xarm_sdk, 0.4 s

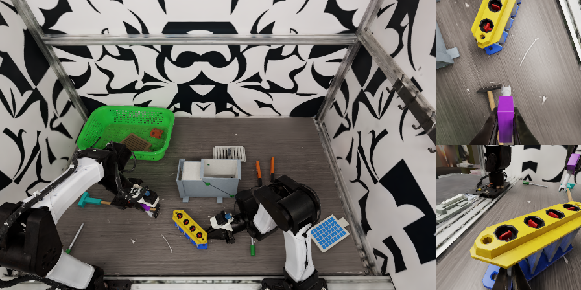R 161 -25 34, -31 94 -17, 95 31 1, 4. L 232 182 116, -16 -41 -90, -93 36 0, 14. Camera -108 -57 884, 62 -1 -79, -1 -100 1
right.set_servo_cartesian([161.4, -24.5, 34.4, 175.6, -80.2, 112.6])
right.set_gripper_position(34)
left.set_servo_cartesian([232.5, 181.8, 116.4, -180.0, -26.0, -111.1])
left.set_gripper_position(130)

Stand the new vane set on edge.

right.set_servo_cartesian([161.1, -24.7, 34.3, 175.8, -80.2, 112.4])
right.set_gripper_position(0)
left.set_servo_cartesian([225.6, 206.0, 98.2, -175.8, -41.4, -98.0])
left.set_gripper_position(0)
